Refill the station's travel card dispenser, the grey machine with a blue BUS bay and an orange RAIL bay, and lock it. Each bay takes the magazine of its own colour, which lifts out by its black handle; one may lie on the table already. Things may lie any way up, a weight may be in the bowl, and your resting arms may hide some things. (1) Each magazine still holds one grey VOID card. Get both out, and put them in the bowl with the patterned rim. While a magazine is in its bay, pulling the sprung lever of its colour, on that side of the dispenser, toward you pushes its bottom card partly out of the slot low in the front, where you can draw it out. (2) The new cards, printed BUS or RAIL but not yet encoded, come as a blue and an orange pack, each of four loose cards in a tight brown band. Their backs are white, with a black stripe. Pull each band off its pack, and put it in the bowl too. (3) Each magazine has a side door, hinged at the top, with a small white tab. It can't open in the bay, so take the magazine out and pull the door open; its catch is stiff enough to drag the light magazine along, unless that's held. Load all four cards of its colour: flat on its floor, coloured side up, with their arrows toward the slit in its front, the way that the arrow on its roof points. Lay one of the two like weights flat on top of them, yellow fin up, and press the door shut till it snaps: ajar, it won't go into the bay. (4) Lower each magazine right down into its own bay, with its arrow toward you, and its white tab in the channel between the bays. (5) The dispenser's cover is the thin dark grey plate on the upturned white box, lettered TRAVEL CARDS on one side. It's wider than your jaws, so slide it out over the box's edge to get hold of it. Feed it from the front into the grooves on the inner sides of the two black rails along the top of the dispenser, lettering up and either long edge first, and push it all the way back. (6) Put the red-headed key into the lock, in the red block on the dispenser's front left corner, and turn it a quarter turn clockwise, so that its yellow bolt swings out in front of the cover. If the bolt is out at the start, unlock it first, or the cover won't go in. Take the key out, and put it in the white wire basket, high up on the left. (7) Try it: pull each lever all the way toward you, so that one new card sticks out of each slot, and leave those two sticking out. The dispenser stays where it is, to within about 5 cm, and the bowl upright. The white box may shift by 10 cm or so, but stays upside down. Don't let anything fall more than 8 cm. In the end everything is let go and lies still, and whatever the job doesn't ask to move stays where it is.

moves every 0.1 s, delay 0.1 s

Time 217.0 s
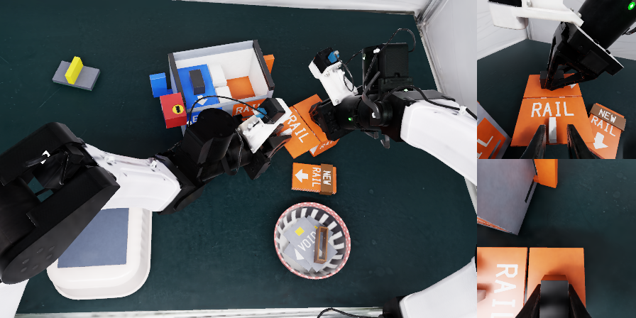C564 R555662353470582549585500552022 L537656340584525549550500414020

R500497504 L495559505491496515500
R500497504 L489564500490496516500
R500497504 L486566497489496517500
R501497504 L485565497489496516500
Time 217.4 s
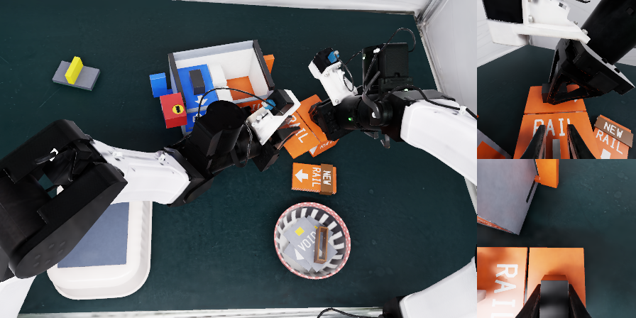C564 R554662353470582548585501553022 L540654342584523549550501414020

R501497504 L486555498490496515500
R501497504 L486546499491496513500
R501497504 L487542498492497512500
R501498503 L489532499493497510500
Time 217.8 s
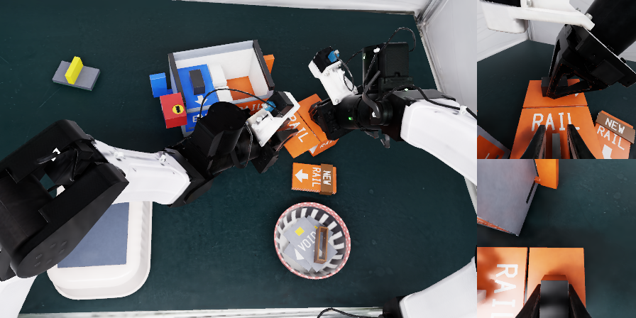C564 R554661354469582549585500553022 L539657342583526550551500414020

R501498502 L491526499494498509500
R500499501 L491522499494498509500
L492517500495498508500
L492515500495498507500
